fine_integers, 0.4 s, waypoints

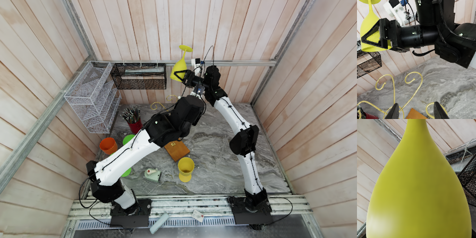R 543 55 426, 44 90 7, 62 -24 -75, 80. L 306 8 450, 91 -25 -34, -35 -89 -28, 36. Camera -124 66 882, 63 -1 -78, -2 -100 0
54347,5493,42607,-15596,-2121,-9381,7973,30552,794,45040,-24526,7229,-17959,3650

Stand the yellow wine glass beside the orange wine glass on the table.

51371,3424,44523,-16466,355,-6708,6988,31657,1263,47975,-23554,6469,-19537,3640
